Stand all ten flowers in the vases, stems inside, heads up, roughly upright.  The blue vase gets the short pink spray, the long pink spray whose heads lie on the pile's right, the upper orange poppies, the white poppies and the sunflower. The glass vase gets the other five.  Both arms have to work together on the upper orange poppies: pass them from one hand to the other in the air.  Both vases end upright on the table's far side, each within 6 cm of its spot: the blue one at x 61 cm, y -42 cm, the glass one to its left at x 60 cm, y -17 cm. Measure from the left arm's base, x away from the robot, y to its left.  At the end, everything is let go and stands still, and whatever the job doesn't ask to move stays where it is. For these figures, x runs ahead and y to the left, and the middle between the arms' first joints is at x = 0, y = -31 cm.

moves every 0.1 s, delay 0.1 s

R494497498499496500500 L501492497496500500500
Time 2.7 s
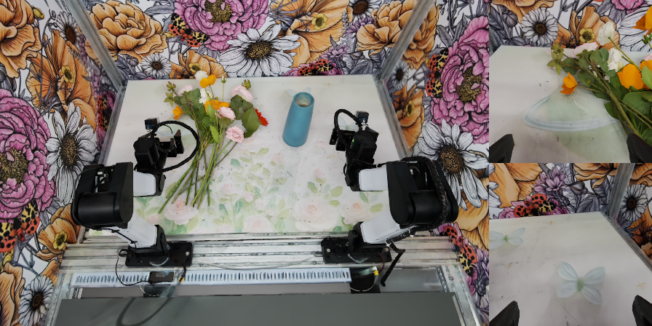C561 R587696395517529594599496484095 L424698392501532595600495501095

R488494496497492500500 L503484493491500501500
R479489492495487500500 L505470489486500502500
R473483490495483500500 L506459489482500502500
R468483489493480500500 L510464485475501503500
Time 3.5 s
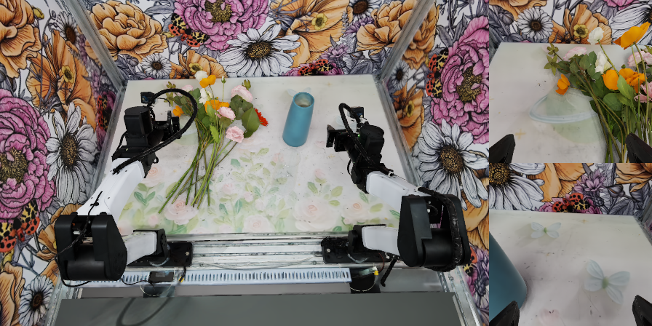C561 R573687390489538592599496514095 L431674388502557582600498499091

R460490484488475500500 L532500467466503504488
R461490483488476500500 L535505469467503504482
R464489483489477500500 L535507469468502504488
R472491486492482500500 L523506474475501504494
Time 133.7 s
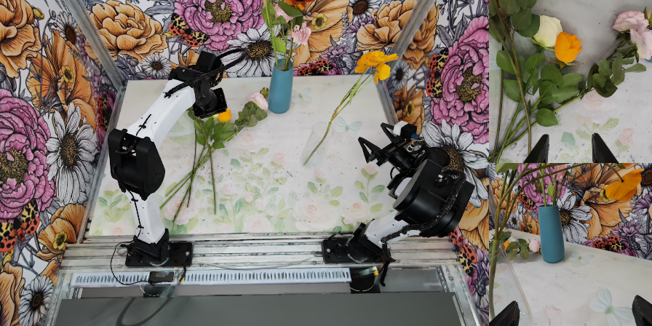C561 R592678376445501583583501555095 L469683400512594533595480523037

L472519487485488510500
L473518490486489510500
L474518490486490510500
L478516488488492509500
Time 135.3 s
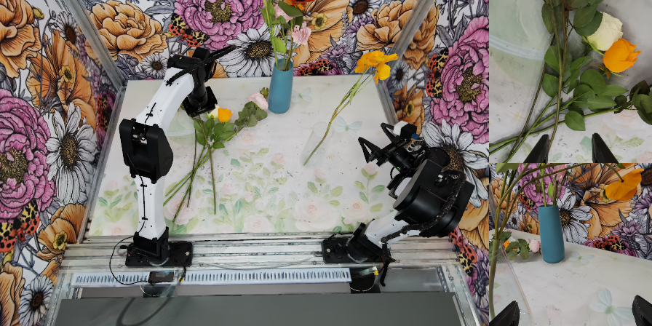C561 R592678376445501583583501555095 L458687401497598518590495543037

L494509491495499503500
L497506493496500502500
L498505495
L499504497
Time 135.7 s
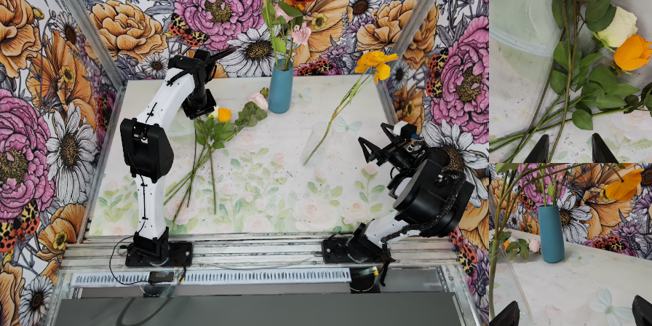C561 R592678376445501583583501555095 L456689399494599514590499543037

L500503499
hold
hold
hold
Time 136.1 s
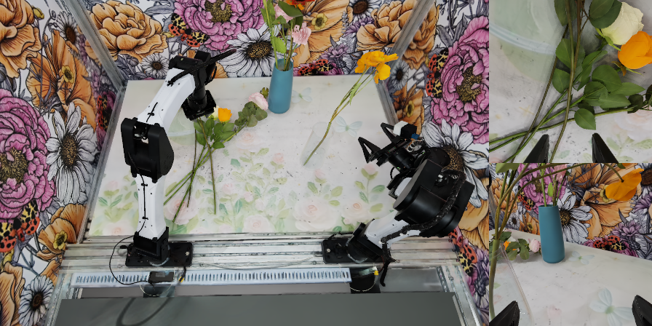C561 R592678376445501583583501555095 L456689398494599513590500543037

hold
L499512504501501500500
L497524508501503500500
L496534514501505500488
L496535522504506499488
L497533525505507498493
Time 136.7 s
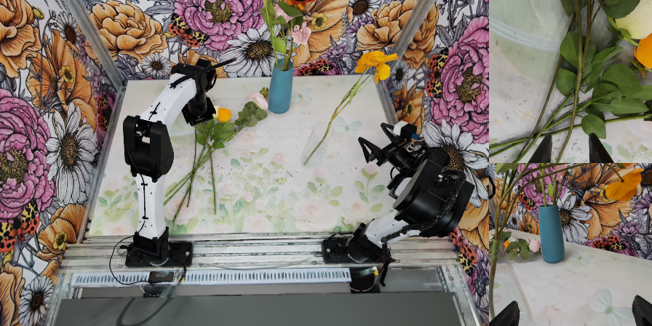C561 R592678376445501583583501555095 L454700398492599509591503542025

L499534524505507498493
L500531523505507498493
L502523520505507497500
L503519517505505497500
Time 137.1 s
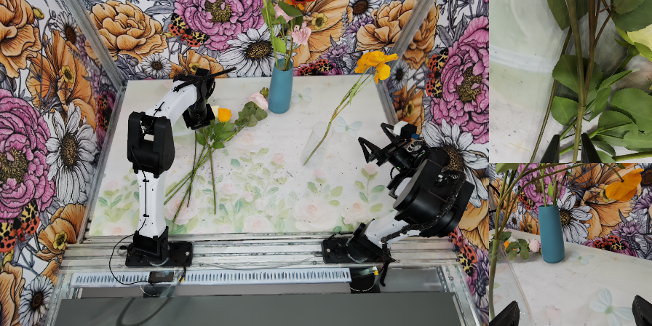C561 R592678376445501583583501555095 L452712402492599509593504537019

L503515515504504497500
L503514513504504497500
L503511511503503497500
L503510509503502498500
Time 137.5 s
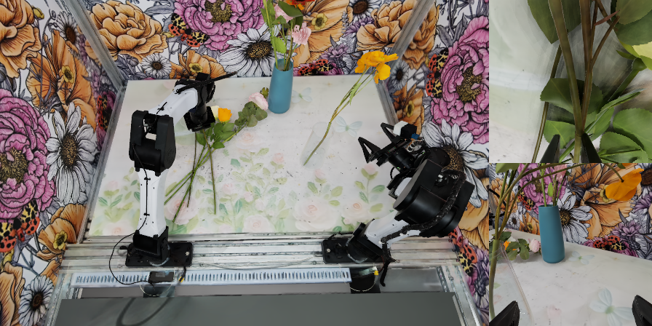C561 R592678376445501583583501555095 L452717404493599511593503535019

L503507509503502498500
L503508508503502498500
L503508507502502498500
L502509507502502498500
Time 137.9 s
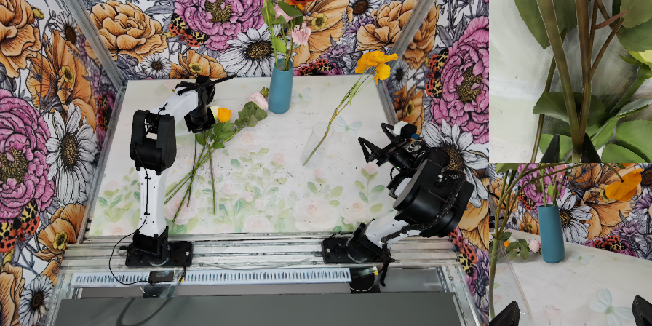C561 R592678376445501583583501555095 L452720405493599512594502535019

L502509507502502498500
L502506507502502498500
L502503506502502498500
L503500506502502498500
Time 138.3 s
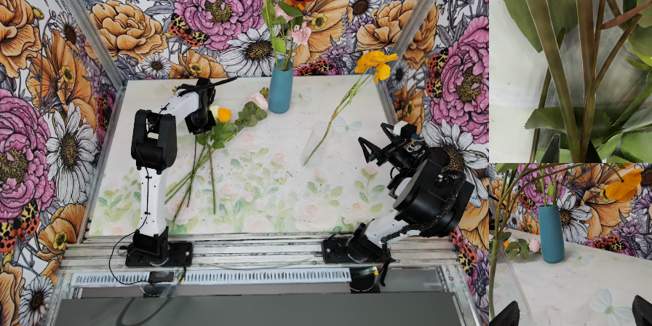C561 R592678376445501583583501555095 L452722406493599511594503535019

L503499505502501498500
L503499505502501498500
L503499505502501498481
L502499504502501498481
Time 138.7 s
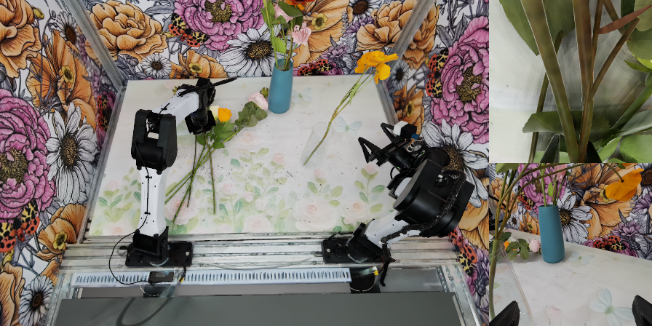C561 R592678376445501583583501555095 L452722406494599512594502535005

L502499503501501498495
L501499502
L501499502
hold
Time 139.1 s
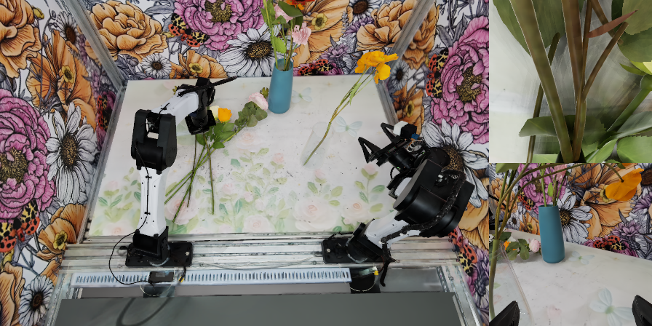C561 R592678376445501583583501555095 L452722407495599513594501534001

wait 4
L500487501502500501499
L501475501504500502499
L501463499507501502499
L502450498510501503499
L504433492515503504499
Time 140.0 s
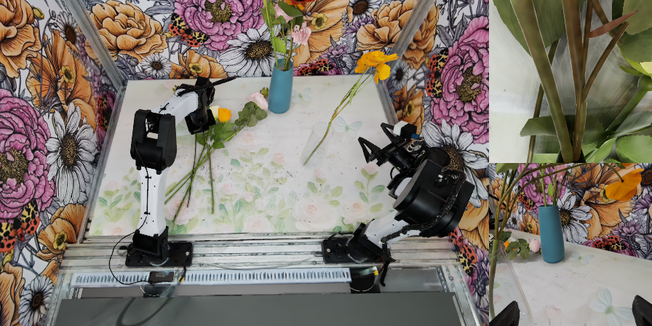C561 R592678376445501583583501555095 L452719407495599515594499534001

L504423486518504506499
L508419478520507507499
L510418477523508508499
L510418478524507508499
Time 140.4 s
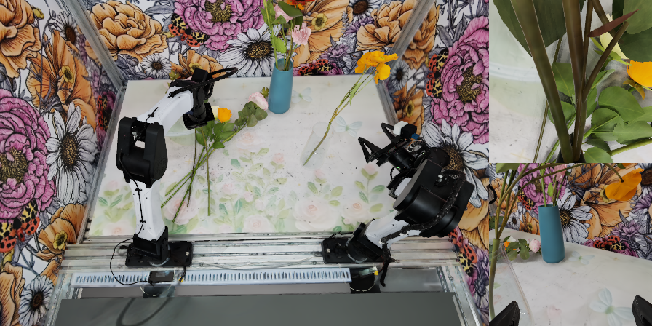C561 R592678376445501583583501555095 L455696399493594533596498526001

L508418480526506509499
L509419484528504509499
L508421484529502509499
L508423488530499508499
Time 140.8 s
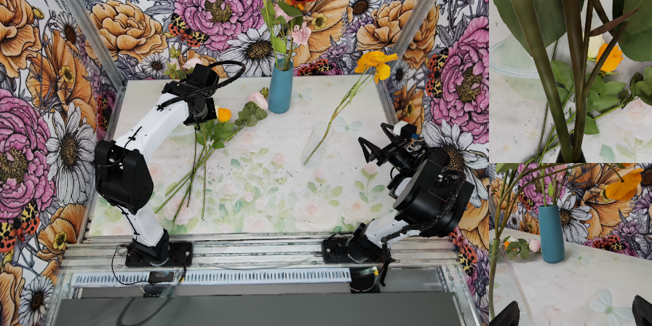C561 R592678376445501583583501555095 L459676394491585552598498519001

L507424491532498508499
L507424492533497507499
L508422491533496506499
L511417489533499503499
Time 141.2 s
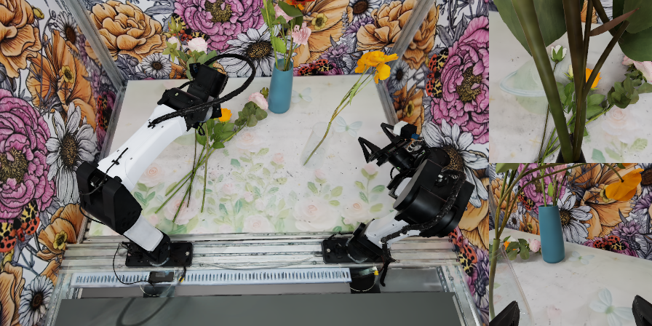C561 R592678376445501583583501555095 L465658390488569572599501515001

L514413486533501500499
L518411483532506496499
L510430488525503495499
L513431486523506493499
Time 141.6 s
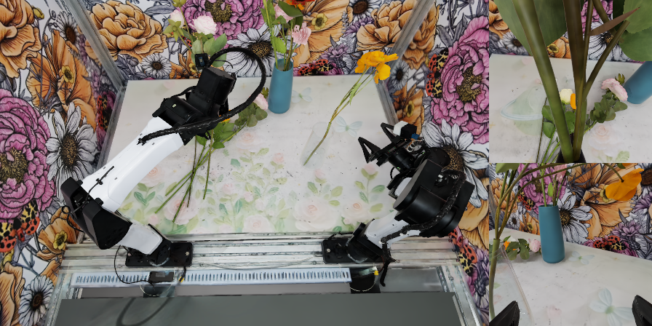C561 R592678376445501583583501555095 L472638385496548587600498506001

L518433483520510491499
L527427477520515489499
L530419473520518486499
L520430480517513486499
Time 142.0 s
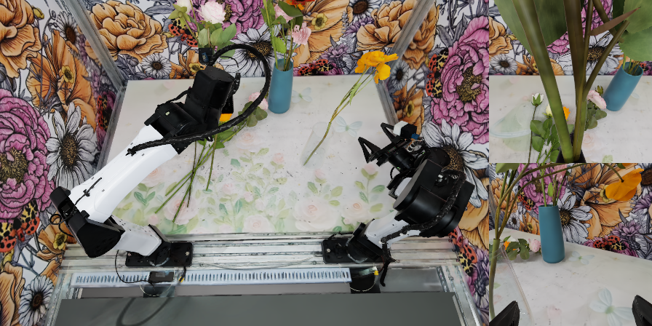C561 R592678376445501583583501555095 L480628381509540591600495493001

L520430479517515486499
L523432476517517486499
L531424471518521484499
L522432476516516485499
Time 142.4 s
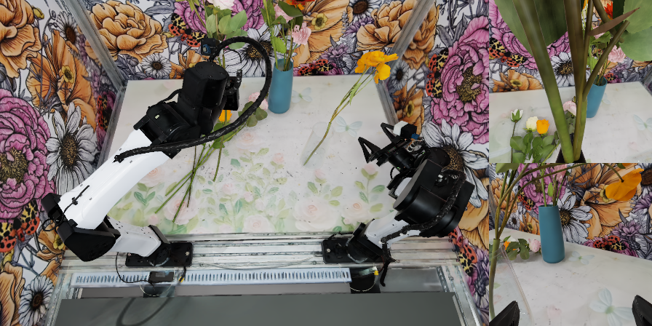C561 R592678376445501583583501555095 L488617376526531591596490476001

L520427475516516484499
L521426472516518483499
L528419467518522482499
L520432473515516484499
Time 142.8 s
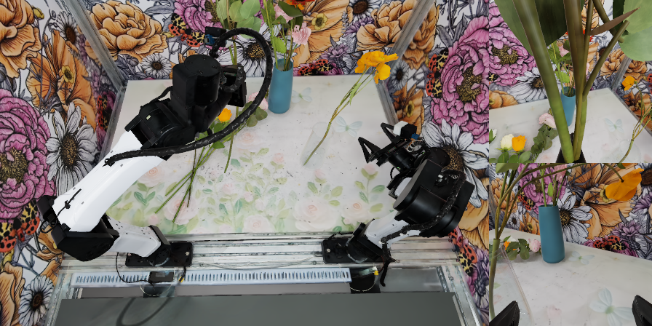C561 R592678376445501583583501555095 L496604370544520587590484458001

L522433473515517485499
L525434473515519485499
L531427469516522484499
L532422465517524482499
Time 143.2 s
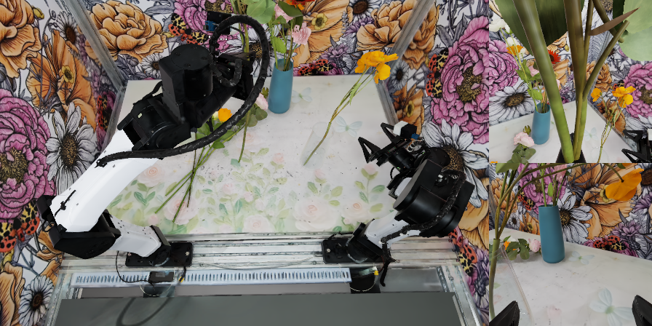C561 R592678376445501583583501555095 L504592365559509580580481443001

L521435471514518484499
L519435469515518484499
L523437471515519484499
L532432470517521482499
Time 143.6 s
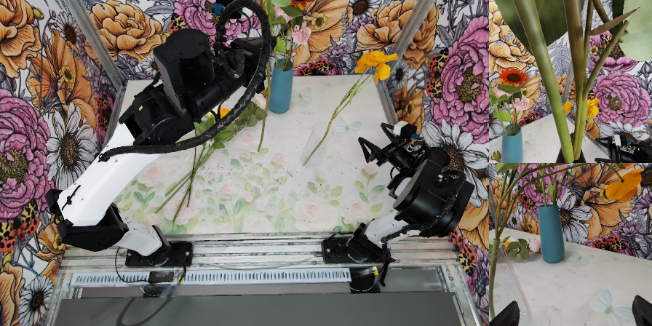C561 R592678376445501583583501555095 L514580360573498568567480428001

L535448480516518482499
L535466489515513482499
L525475494513508484499
L524483499511505485499
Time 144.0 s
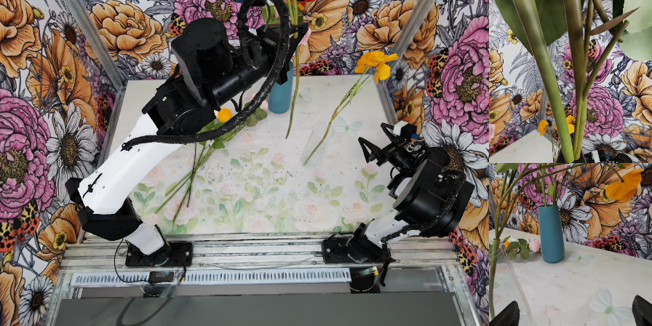C561 R592678376445501583583501555095 L527576360581486557554481418001

L523486501511504485499
L517483499510503485499
L515486497510502486499
L511484494509502486499
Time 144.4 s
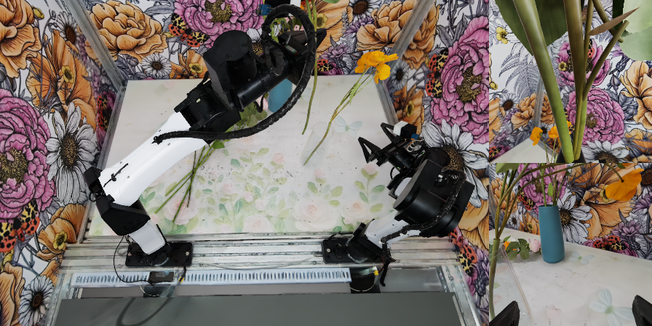C561 R592678376445501583583501555095 L536582365581482555552482417001

L508482492509502487499
L504479492508501488499
L503479492507501489499
L502480491506501490499
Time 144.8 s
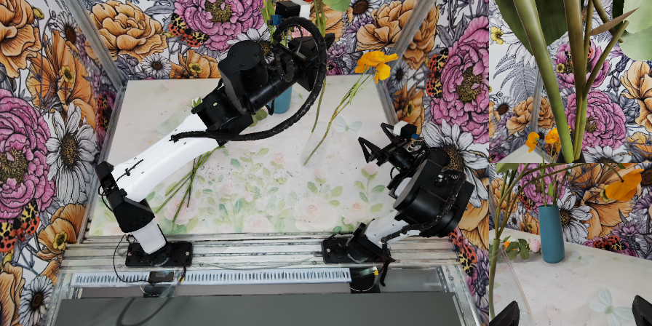C561 R592678376445501583583501555095 L539585366581477554551483416001

L502483491506501490499
L502485492505501491499
L502486492505500492499
L502485492505500492499
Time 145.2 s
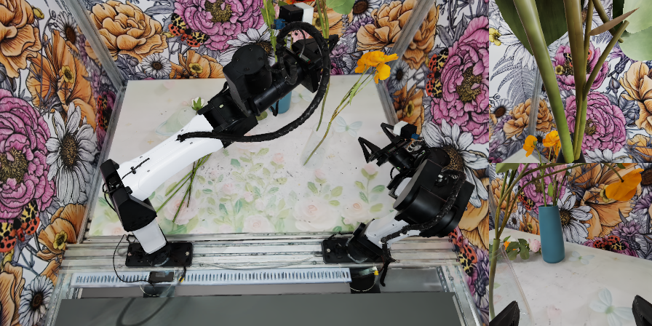C561 R592678376445501583583501555095 L542587367581476553550483415001

L501485491505500492499
L499484492505500491499
L498482492505500492499
L497480491504500492499
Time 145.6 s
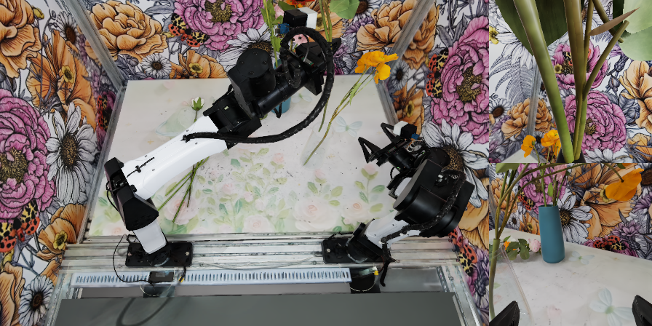C561 R592678376445501583583501555095 L543588367581475553550483415001

L495478491504500492499
L495477490504500492499
L494477490504500492499
L494479491504500492499
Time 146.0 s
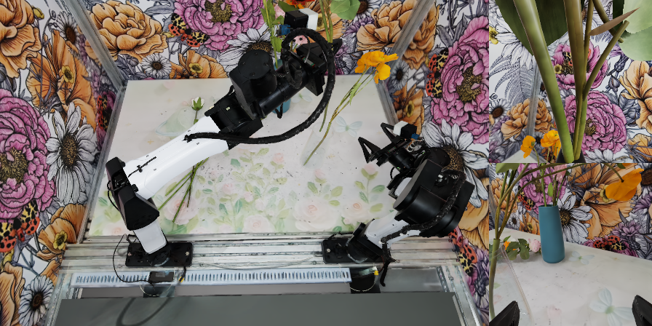C561 R592678376445501583583501555095 L544588367581474552550483415001

L494482494503500494499
L494486496502500495499
L495491497501500497499
L496493497
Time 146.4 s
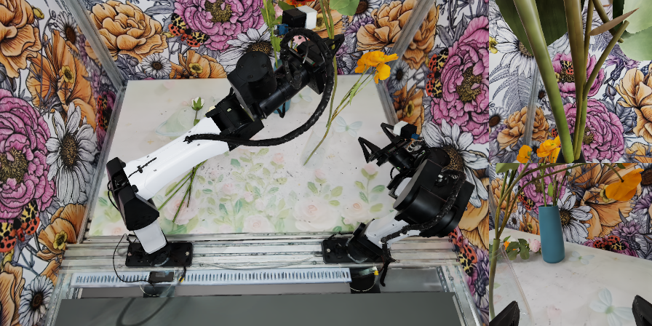C561 R592678376445501583583501555095 L543584366579468552549483415001

L497495498
L498497498
L498497498
L498497498
L498497498
L498497498
L498497498
L498497499
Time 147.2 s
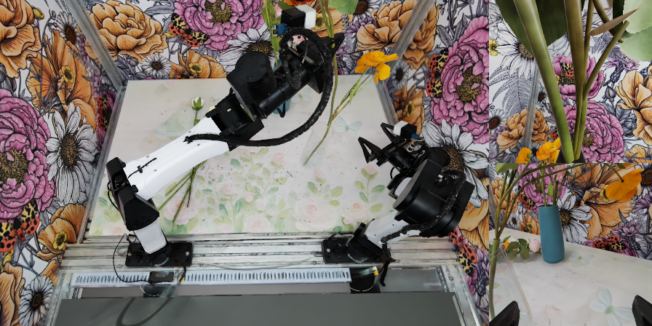C561 R592678376445501583583501555095 L543583365579467552549483414001

L498498499
hold
hold
hold
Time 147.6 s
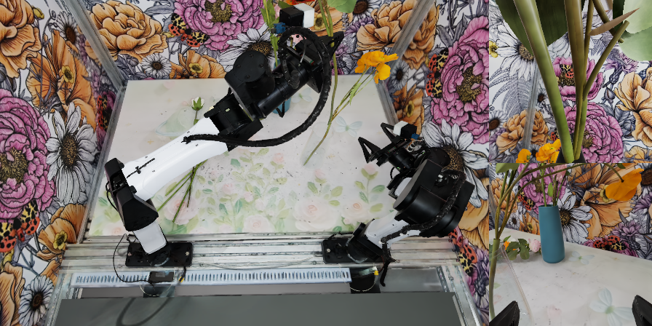C561 R592678376445501583583501555095 L542583365579467552549483414001

L501502501
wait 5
L499512504500500502499
L499523507499500503499
L500538511499500503499
L503547512
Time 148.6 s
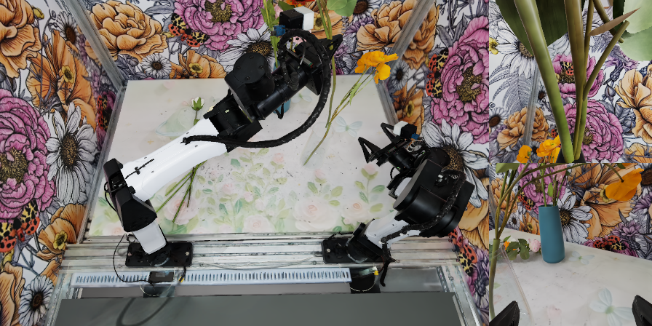C561 R592678376445501583583501555095 L542587365580470552549483415001

L502535512
L504532512501501500499
L506528511502501499499
L507526510
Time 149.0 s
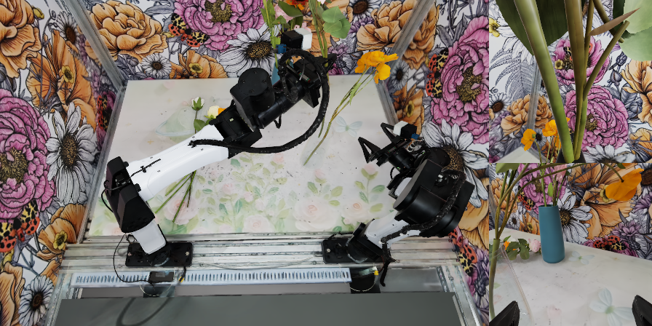C561 R592678376445501583583501555095 L543598367581472552549483415001

L514536513500501503499
L520544517499501505499
L519544517499501505499
L524552519497501509499
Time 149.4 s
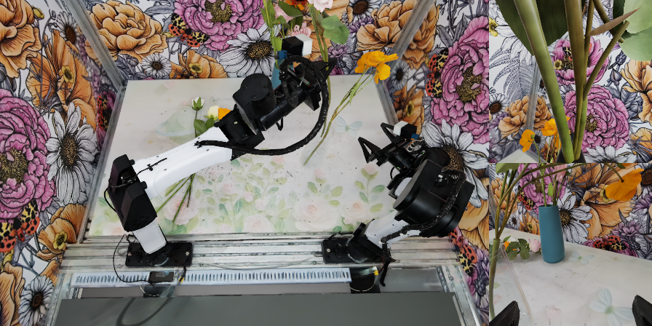C561 R592678376445501583583501555095 L546603369581473552549483414001

L526554520497500510499
L521543517498500508499
L524543518497500510499
L525540517497500512499
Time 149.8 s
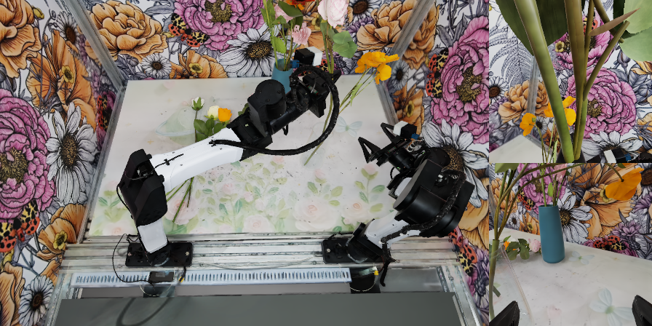C561 R592678376445501583583501555095 L552615373583481552550483415001

L521532515498501510499
L520535514498501511499
L520538513498501512499
L517533512498500511499
